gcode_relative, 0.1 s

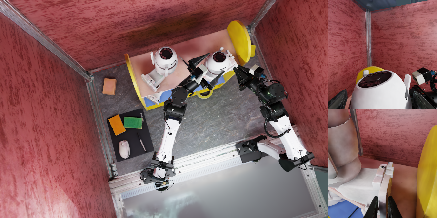R 398 -189 448, 90 45 -1, 45 -90 1, 11. L 408 -55 569, 35 -90 26, -93 -36 1, 83. Camera 186 209 1328, 14 -4 -99, -29 -96 0

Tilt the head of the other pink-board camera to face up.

T1 G91 G1 X0.0 Y0.0 Z0.0 A0.0 B0.0 C0.0 S0.0
T2 G91 G1 X0.0 Y0.1 Z-0.4 A0.0 B0.0 C0.0 S72.4
